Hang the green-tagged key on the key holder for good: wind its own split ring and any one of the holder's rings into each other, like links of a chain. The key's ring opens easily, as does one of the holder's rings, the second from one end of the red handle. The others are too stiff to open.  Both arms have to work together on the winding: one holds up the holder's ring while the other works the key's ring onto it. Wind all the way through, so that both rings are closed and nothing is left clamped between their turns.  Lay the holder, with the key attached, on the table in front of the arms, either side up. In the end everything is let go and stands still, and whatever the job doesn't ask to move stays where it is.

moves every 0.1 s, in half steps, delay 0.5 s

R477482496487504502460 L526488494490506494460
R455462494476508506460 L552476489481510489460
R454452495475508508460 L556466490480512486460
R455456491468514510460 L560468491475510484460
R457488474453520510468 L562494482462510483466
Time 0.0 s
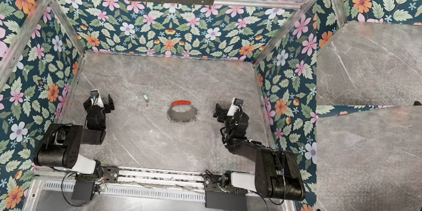C566 R593700337513543589598507483093 L424696349478529593598509520093

R463508466451520508488 L553510477462508486485
R456500462452520507500 L562508474463510485500
R457496461451524508500 L566508472460512482500
R468496467459522505500 L558502478469510484500
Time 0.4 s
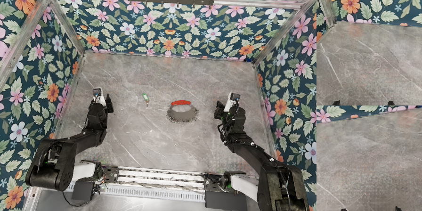C566 R584689339510547588598509484024 L432689348486534593599505513025

R456504468459520505500 L565496479472510484500
R453518460455522504500 L570500476470508483500
R453516463458520503500 L568498479475508484500
R445506466461520503500 L569500480476508485500
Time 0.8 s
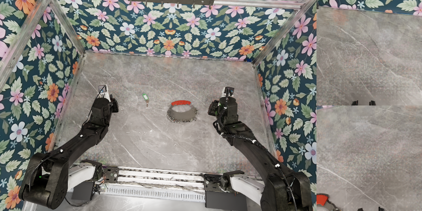C566 R574686337511565575597509477012 L443690345496551586600500505011

R448504466462522502500 L569510477473506485500
R438504465462520502500 L579514475473508485500
R459508468470518498500 L557504485481504489500
R469508466469518500500 L553506487480504486500
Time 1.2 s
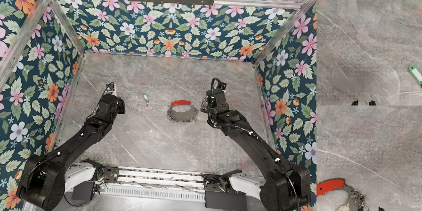C566 R562685336511578562596509472012 L455689342507562579600492498011

R475508468466518500500 L550506490479504488500
R468504473467516501500 L557506491480506486500
R474506472473512501500 L548502493483504489500
R498518475477510499500 L533506502489502491500
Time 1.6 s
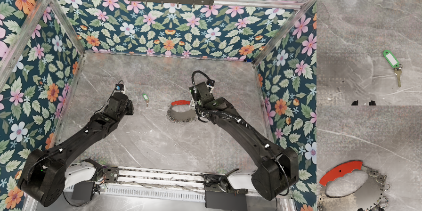C566 R550684334511586549594508466012 L466691338515570570599486493011

R514526483481508497500 L521510510492500494500
R518526491485506496500 L518512516497500495500
R518526497490504497500 L517504520500500494500
R520524498490504497500 L517496523502500494500
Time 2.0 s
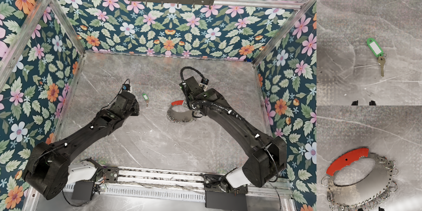C566 R544684332511592538591505459012 L474694336521576561598480492011

R518524500491502498500 L518492526504500493500
R517528499491502495500 L519490527505500491500
R517530499491500495500 L519490530505500491500
R514526496491500495500 L516486527506500492500
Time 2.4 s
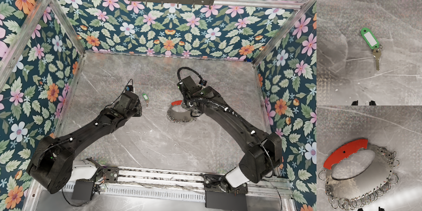C566 R545687332512594533591504458012 L475698336521579557598479492011

R512522495493500496500 L513482524507498495500
R509518492493500496500 L510480522507498495500
R509516492494500495500 L507480522507498495500
R509514492494500495500 L507482519507498495500
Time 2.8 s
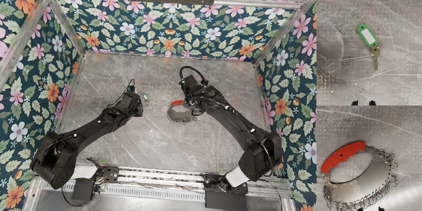C566 R546688333511594533590504456012 L477701336523580555597478491011

R509516492492500494500 L507482519507498495500
R509514492494500495500 L506484518505498497500
R509510492494500495500 L502488513
R508504494 L499496507
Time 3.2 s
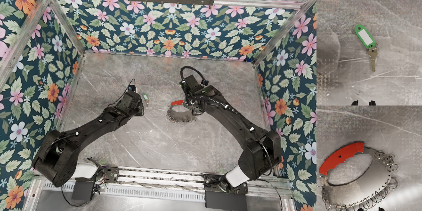C566 R546689333511594532590504456012 L477701337524580555597477491011

R505500497
R504500498
hold
hold
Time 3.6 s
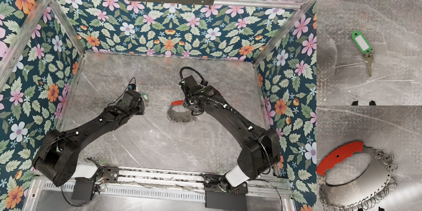C566 R547691332512595530590502456012 L479698339525578557597476490011

hold
hold
hold
hold
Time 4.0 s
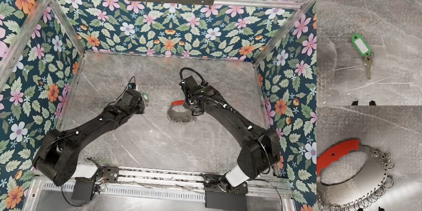C566 R547691332513595529590501456012 L479698339525578557597476491011

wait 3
R500502503503512505500 L499504502505512510500
R505506504505526510500 L502508504507524519500
R506512505507538514500 L502512507512534526500
R506516505507546516500 L504512508514540530500
R505518504507550516500 L505508510517544533500
R503520505507552519500 L506508508517546533500
R503522505507552519500 L508510509516548534500
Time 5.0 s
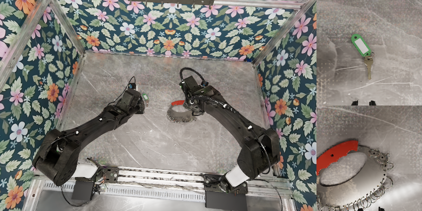C566 R548691332514595529589501454012 L479699340525578557597478487011

R505524507507552519500 L508510509516548534500
R503522505507552519500 L508508509516548534500
R500522506509552521500 L509504511517550533500
R500522506509552521500 L511500512518550531500
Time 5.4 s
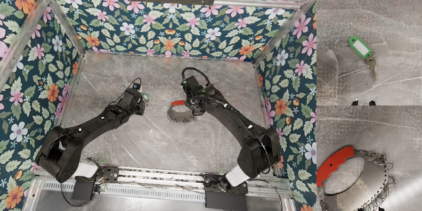C566 R549693333514595529577508436012 L479701341525578557595493469011

R502524504507552519500 L512502513518550531500
R500522506507552519500 L515502513518550531500
R502524504506552521500 L515502513518550531500
R503524503506552521500 L515500516518550531500
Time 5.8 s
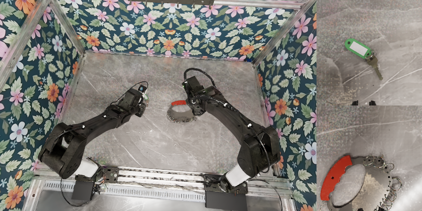C566 R551695334514595529559516421012 L479704342524579556586511449011

R503524503506552521500 L515498516518550528500
R500524503506550521500 L515498516518550528500
R500524503506550521500 L515500513517550530500
R497520500504538517500 L515498510513538522500
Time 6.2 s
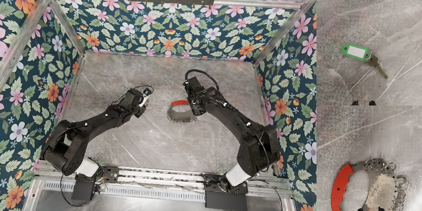C566 R552697335515594530537523410012 L479706343523579556569527433011

R497516497502524513500 L515494507509526511500
R493512496501514508500 L513492503507516504500
R494510495499508507500 L513492503504510501500
R494510495498506506500 L512494502501508498500
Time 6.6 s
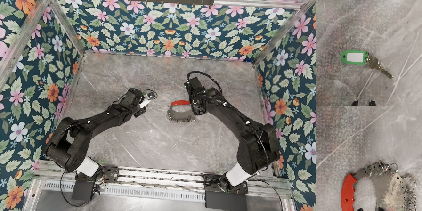C566 R554699336515594530513528405012 L479707345523579557548541423011

R494510495498504506500 L510494501501506498500
R495510493 L510494501500506497500
R497508495 L508496499
R497504497 L506496500
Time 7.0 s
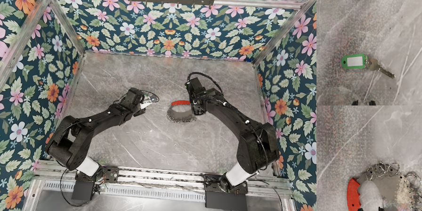C566 R554700336515594530504530405012 L480707346523579557539546421011

hold
hold
hold
hold
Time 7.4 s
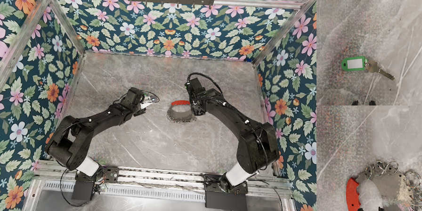C566 R553701336514595529501529404012 L481707346525578557537546420011

R502510504506500505500 L507512514500498500500
R502520507512502510500 L515526526
R505526510518504516500 L523538538502496501500
R500514518524506518500 L523542538
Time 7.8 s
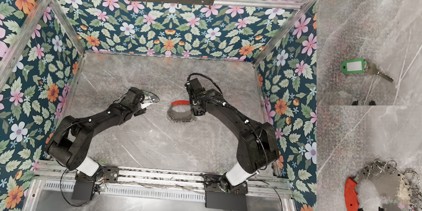C566 R553701336513595529501529404012 L481707346526578557537546419011

R492490528525504516500 L516526527503494500500
R489482535530504520500 L512516523504494498500
R490486536532504522500 L510514522504494498500
R495496527529506522500 L509516521504496498500
R494494529527506520500 L504518517
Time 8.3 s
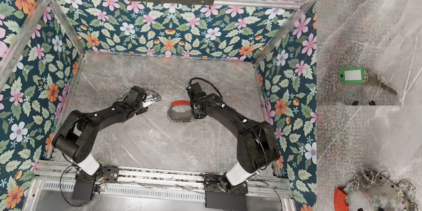C566 R555710333511595529498529404012 L484712350525579555537545419011

R488486532529504519500 L502514510
R488476532524502515500 L504508508
R490474531524502515500 L505506507
R492476528522502514500 L503506505
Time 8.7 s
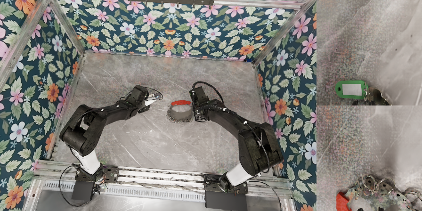C566 R556713335505593537493537407012 L486715354526578556538546419011

R496484523522504514500 L502508504
R495484522522504514500 L502510504
R493478523519502511500 L502508501
R493478518513500509500 L502508501
